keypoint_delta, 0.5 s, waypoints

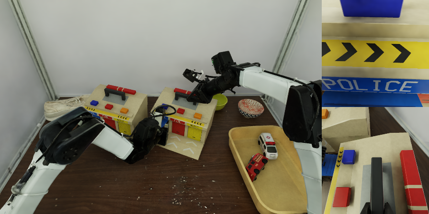R 123 498 681, -68 66 30, 41 1 91, 14. L 9 625 641, 38 31 87, 92 -2 -40, 0. Camera 669, 0 63 78, 100 0 0

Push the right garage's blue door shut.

R501501500503498512491498487 L489512487502506496502506496
